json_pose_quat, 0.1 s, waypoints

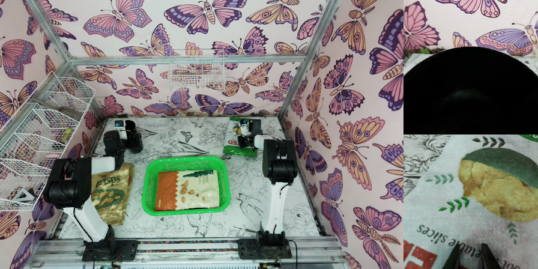R 537 -295 21, 59 15 -79, 25 -97 0, 23. L 506 319 129, 93 2 -37, 3 -100 0, 93. Camera -124 -62 888, 63 0 -77, -1 -100 -1
{"right": {"position": [0.537, -0.295, 0.021], "rotation": [0.040, -0.940, -0.118, -0.319], "gripper": 0.023}, "left": {"position": [0.506, 0.319, 0.129], "rotation": [0.007, -0.826, -0.011, -0.563], "gripper": 0.093}}

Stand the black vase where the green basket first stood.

{"right": {"position": [0.534, -0.295, 0.017], "rotation": [0.037, -0.944, -0.117, -0.305], "gripper": 0.022}, "left": {"position": [0.507, 0.319, 0.129], "rotation": [0.007, -0.828, -0.016, -0.561], "gripper": 0.094}}
